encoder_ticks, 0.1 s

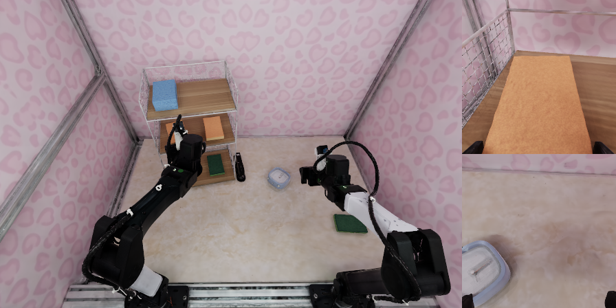R joints 5 81 49 -2 0 0, 416 -270 162, 81 7 -58, 9 -100 0, 92. L joints -22 88 68 -1 -42 -14, 459 243 282, 88 37 -29, 38 -92 -2, 76. Camera -113 57 894, 64 0 -77, -1 -100 -1
2105,2969,2602,2023,2049,2045,92,1800,3052,2817,2040,1568,1890,76

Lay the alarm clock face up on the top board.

2105,2969,2602,2023,2049,2045,93,1762,3000,2792,2004,1541,1869,78
